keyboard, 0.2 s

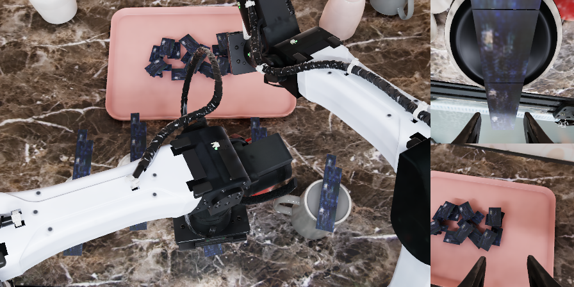R 70 662 458, -16 77 62, 98 2 22, 47. L 6 669 117, 2 98 -17, 99 0 16, 47. Camera 787, 2 93 38, 100 -2 0

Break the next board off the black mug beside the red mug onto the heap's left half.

R> d32 r14 s47 k1 e3 z10 L> a1 r2 w14
